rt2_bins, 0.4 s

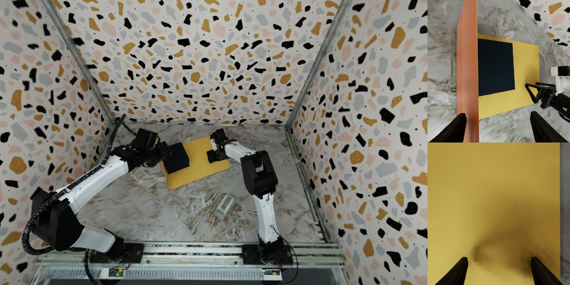R 472 -91 20, 36 25 -90, 38 -92 -10, 69. L 368 147 188, 60 -22 -77, 34 -80 50, 71. Camera -125 -69 879, 63 -1 -77, 0 -100 2

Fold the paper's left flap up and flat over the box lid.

0 128 128 128 128 128 128 62 149 105 105 102 117 130 63
